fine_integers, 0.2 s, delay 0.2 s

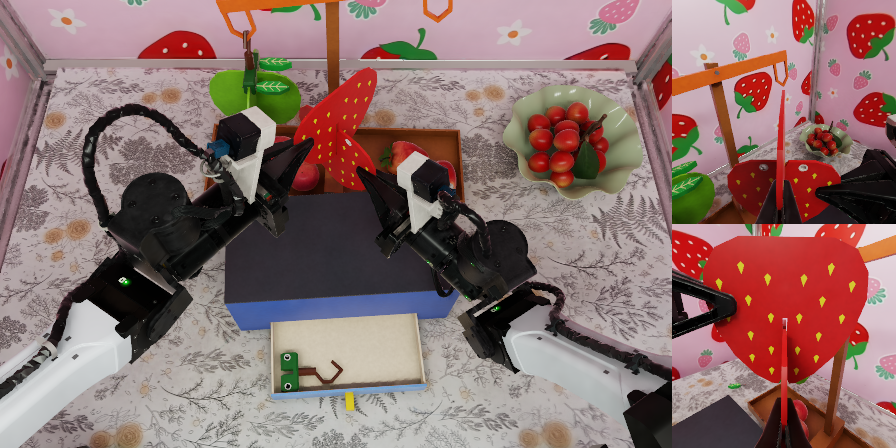R 356 -37 268, 70 71 12, 71 -70 1, 3. L 353 39 334, 71 -70 0, -70 -71 -1, 3. Camera 5 -6 867, 43 1 -90, 0 -100 -1
35578,-3750,26778,-16266,-6895,-18497,260,35283,3913,33380,17704,-7335,17713,297

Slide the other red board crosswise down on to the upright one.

35578,-3750,26778,-16265,-6902,-18489,0,35435,3854,32022,18018,-7331,17388,62
